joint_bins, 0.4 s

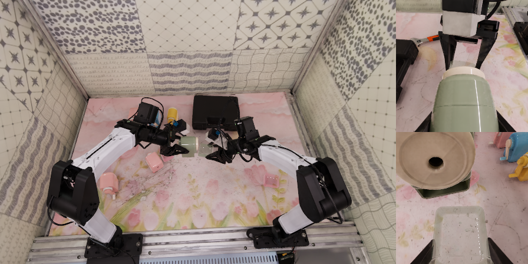R joints 21 90 53 -14 -44 -40, 307 -64 136, 17 81 -57, 97 -23 -4, 54. L joints -23 97 74 -37 50 52, 309 34 196, -2 -84 -54, -100 0 2, 57. Camera -100 9 906, 55 -3 -84, -5 -100 0

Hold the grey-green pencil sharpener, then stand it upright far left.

135 123 137 120 133 136 96 128 128 128 128 128 128 104
